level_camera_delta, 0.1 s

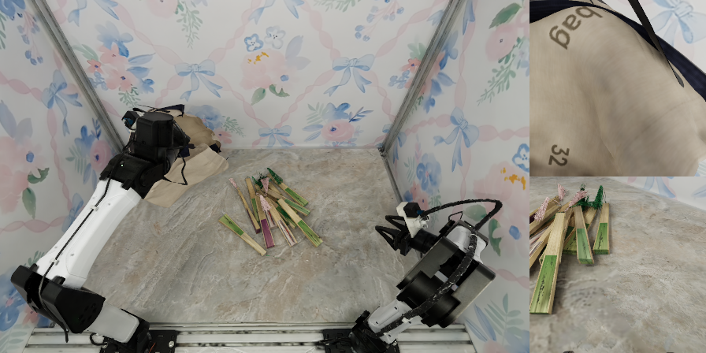R 360 730 408, -63 35 69, 74 1 67, 48. L -246 513 558, -10 41 91, 67 -65 36, 7. Camera 889, 0 78 63, 100 0 0

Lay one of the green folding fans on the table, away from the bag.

R466504503487499486499 L474516492497490472493
